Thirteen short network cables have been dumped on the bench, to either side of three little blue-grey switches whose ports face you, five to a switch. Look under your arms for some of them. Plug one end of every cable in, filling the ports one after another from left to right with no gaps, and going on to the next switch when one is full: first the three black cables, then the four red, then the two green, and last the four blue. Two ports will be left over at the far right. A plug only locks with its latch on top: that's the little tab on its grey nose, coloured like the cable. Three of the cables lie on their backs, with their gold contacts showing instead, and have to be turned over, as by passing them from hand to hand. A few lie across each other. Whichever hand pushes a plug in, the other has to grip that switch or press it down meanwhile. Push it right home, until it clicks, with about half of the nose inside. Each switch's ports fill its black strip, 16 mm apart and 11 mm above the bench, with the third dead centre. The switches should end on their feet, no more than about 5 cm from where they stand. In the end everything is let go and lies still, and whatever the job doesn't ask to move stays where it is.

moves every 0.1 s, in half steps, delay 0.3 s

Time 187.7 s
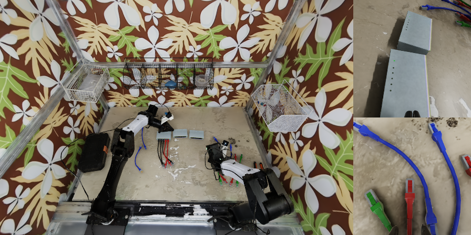C549 R563713349532577555587499450024 L492708397587548490504473404000

L497504499
L497508499
L497508499
L499508498
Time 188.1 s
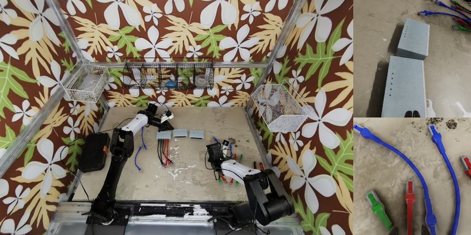C549 R563713349532577555587500450024 L492705397588547490503475403000

L497508499
L497508499
L497508499
L498506501
L498506501
R501502502 L498506501
R502506503 L498506501
R505518509 L498506501
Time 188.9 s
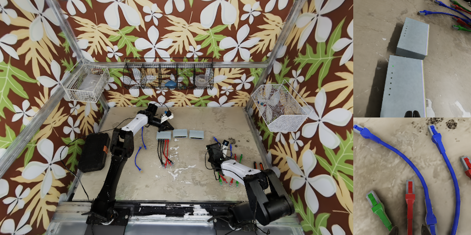C549 R563713349532577555587500450024 L492705397587547490503474404000

R507528512 L498506501
R506530510 L498506501
R503528510 L498506501
R500522512 L498506501
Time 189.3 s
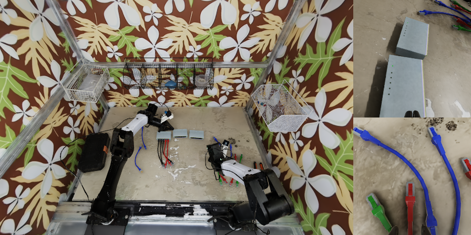C549 R563713350532576556586500449024 L492705397587548490503474404000

R499522510 L498506501
R499524510 L498504501
R498522508 L500504500
R498520508
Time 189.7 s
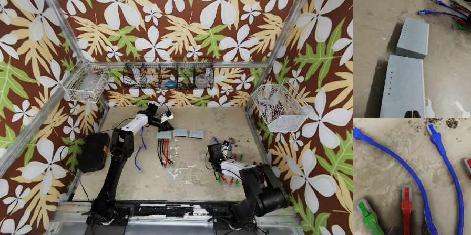C549 R565717351534576555586500449024 L492705397587548490503474404000

R497520507
R498518504
R497516502
R496512500
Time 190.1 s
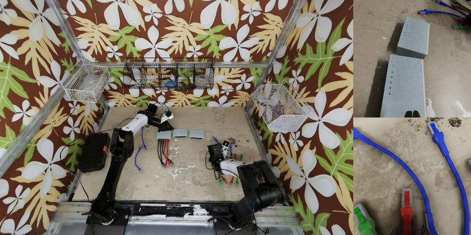C549 R565719352534576556586500449024 L492705397587548490504474404000

R496510500
R495512499
R496512498
R496510498
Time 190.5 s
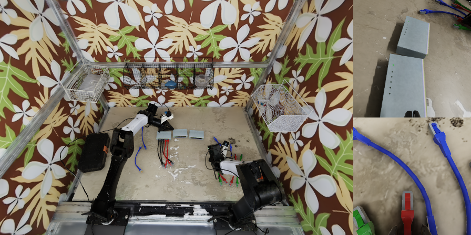C549 R565719352533576556586500449024 L492705397587548490504474404000

R497506499
hold
hold
hold
